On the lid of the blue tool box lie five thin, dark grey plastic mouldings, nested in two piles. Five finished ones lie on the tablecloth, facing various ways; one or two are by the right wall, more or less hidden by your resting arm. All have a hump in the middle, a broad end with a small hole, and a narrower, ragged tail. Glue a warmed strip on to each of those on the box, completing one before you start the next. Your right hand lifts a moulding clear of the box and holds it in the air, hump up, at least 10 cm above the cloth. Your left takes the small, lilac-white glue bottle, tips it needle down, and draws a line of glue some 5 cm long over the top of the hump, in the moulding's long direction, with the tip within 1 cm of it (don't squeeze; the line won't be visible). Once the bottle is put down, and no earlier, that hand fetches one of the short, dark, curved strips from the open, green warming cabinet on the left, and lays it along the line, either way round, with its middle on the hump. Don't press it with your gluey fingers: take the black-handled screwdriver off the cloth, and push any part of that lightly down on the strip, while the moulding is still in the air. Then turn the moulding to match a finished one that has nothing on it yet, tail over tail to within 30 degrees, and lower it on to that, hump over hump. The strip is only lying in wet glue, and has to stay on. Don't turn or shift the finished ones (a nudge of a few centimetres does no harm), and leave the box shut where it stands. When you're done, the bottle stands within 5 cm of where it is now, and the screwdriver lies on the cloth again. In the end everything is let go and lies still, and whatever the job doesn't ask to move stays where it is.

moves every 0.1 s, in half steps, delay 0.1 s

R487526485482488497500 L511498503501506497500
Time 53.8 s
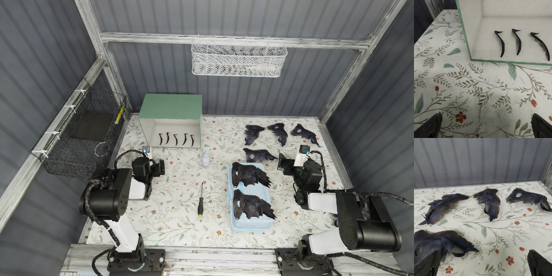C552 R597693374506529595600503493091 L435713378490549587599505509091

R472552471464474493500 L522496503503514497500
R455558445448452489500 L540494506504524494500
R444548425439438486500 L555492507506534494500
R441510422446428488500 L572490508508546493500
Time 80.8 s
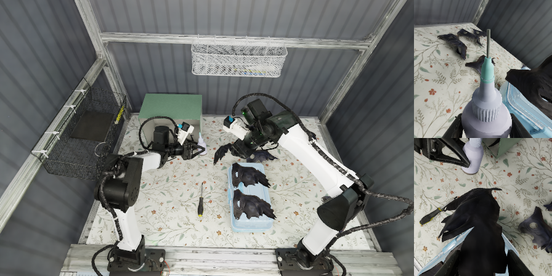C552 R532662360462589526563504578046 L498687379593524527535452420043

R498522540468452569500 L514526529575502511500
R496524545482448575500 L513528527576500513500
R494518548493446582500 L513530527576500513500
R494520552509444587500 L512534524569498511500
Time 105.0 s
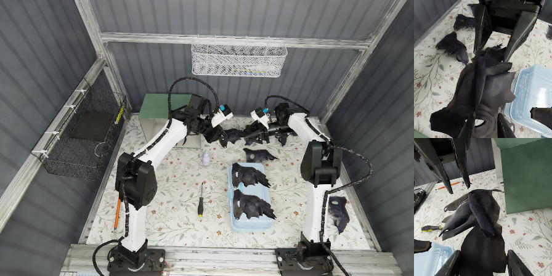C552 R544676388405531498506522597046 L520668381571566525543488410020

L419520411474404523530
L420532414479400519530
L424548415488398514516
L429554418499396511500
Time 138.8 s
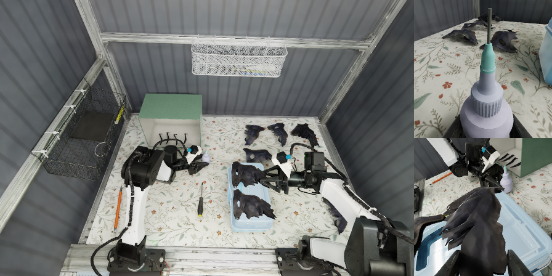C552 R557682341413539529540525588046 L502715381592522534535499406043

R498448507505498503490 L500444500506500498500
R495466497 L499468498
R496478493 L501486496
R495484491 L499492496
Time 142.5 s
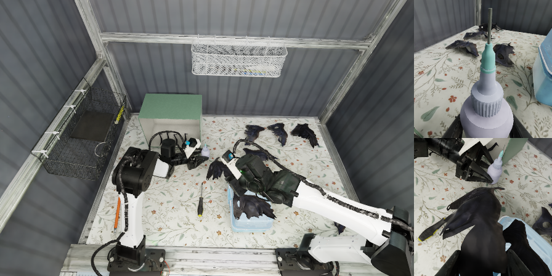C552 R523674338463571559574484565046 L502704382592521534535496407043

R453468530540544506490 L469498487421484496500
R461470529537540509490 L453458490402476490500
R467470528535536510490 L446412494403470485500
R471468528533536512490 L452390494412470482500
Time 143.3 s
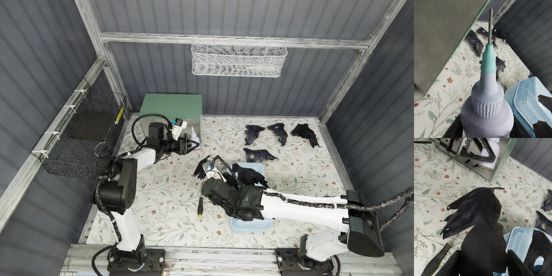C552 R509678336477559578585474545046 L490685383588534535548435441043

R479470526533534519490 L492434448402484477500
R479472526532534521490 L498434442403486479500
R478474524533534523490 L501436437405486478500
R482474523531532526490 L504444429402486481500
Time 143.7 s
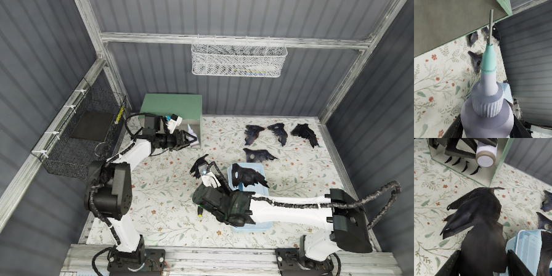C552 R505679336480551584590476536046 L489675379588538527544413479043

R482474523531532526490 L505450425400486482500
R485480519530532528490 L510450419392486484500
R487486519529532526490 L512448412388486484500
R488488516528532527490 L516446407384488485500
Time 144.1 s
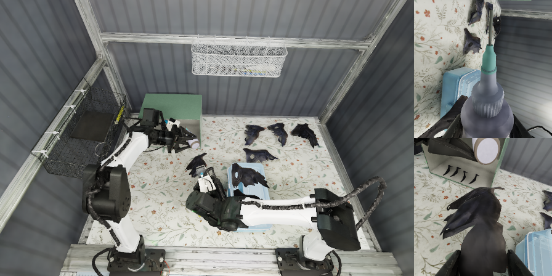C552 R500681337483543588595482527046 L489668373590541517537410524043

R493490517528532527490 L517450404382488487500
R495492516528532527490 L522452405382488492500
R497492516528530529490 L526458403379490495500
R500496513526530527490 L529466407377490498500
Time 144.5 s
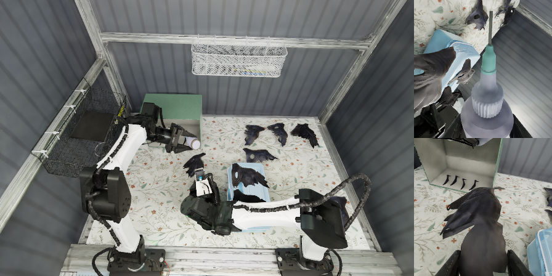C552 R497684338485536592598491519046 L490659364591542504529430565043

R503502510525530526490 L529476413376490500500
R509514508519526515490 L529488428385492501500
R510522505516522505490 L532490441394494503500
R514512506515520501490 L535494451411494504500
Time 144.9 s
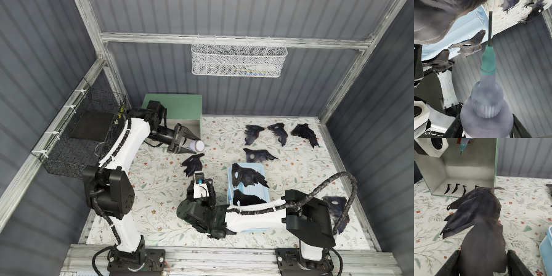C552 R494687338488530594599500513046 L494653355591540490525467591043

R519500507515518500490 L536496457422494504500
R519490507515516501490 L549500463446498503500
R519488507513516500490 L559502475470500497500
R521490506513516500490 L552506471476502497500
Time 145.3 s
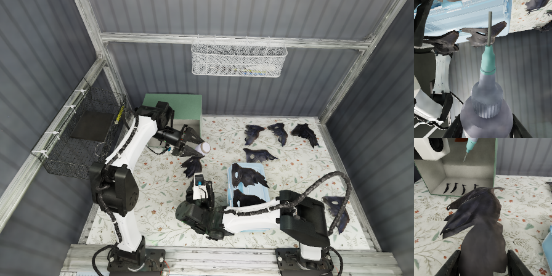C552 R494689338488530595599502512046 L500653351590539481524491597043

R521492506512516498490 L536508461477502499500
R519492507511514496490 L516498463479502500500
R516494505510512497490 L506490467483500499500
R512494505508508498490 L502488472487500498500
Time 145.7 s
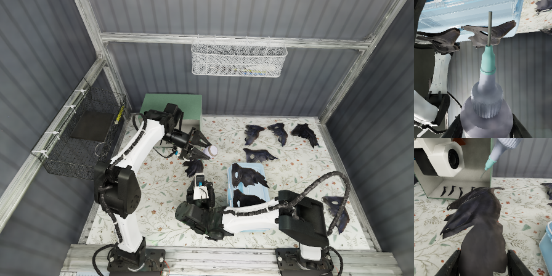C552 R495688338492527596600501508046 L506655350590538478525497597043

R507494502506506498490 L502490472487502498500
R504496501 L501492470487502498500
L501494470487502498500
L502494474489502497500
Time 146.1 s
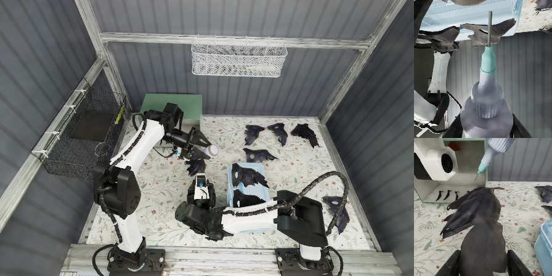C552 R496687339496524597600501504046 L506655350590537478524497597043

L502492480491502499500
L501496489494500500500
L499500496
hold
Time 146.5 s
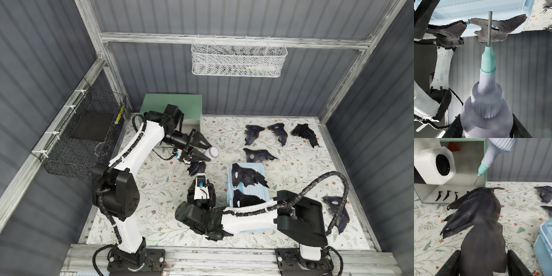C552 R496687339496524597600501504046 L506654347590536476525501597043

hold
hold
hold
L505506503504500499500
L509510503508500498500
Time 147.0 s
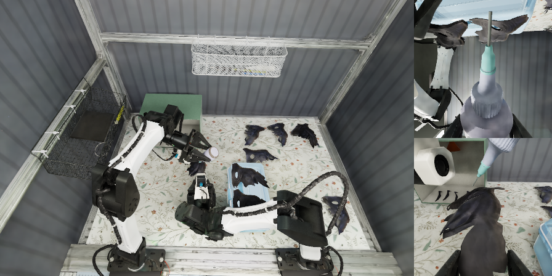C552 R496687339496524597600500504046 L506654347590536476525502597043

L515518495508500499500
L519522488508502499500
L515522487506502500500
L510522491
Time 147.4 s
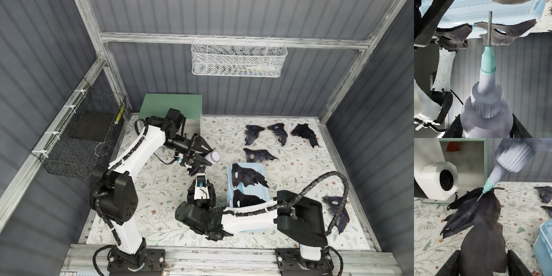C552 R496687339496524597600500504046 L508657343590535475526503597043

L503522497503500501500
L502520499
L501514504
L502508506
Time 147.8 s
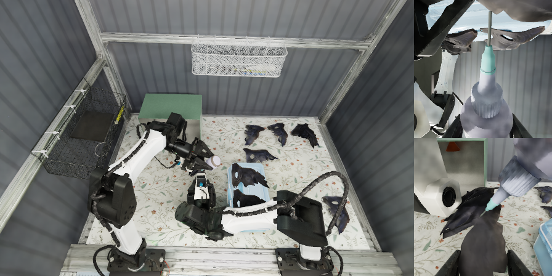C552 R496687339496524597600500504046 L508660341590535474526504596043

L498502507503500501500
L494500508499500503500
L493500517
L493498525
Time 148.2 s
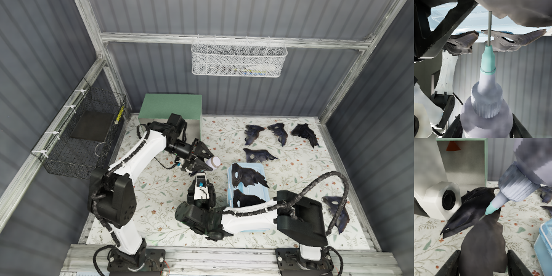C552 R496687339495524597600500505046 L508660341590535473526505596043

L494502533
L492512540
L492516540503500501500
L491514538
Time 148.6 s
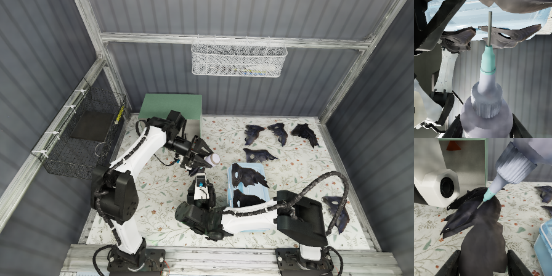C552 R496687339495524597600500505046 L507658343590536473527504596043

L491512537
L491514537
L491516537
L491518537
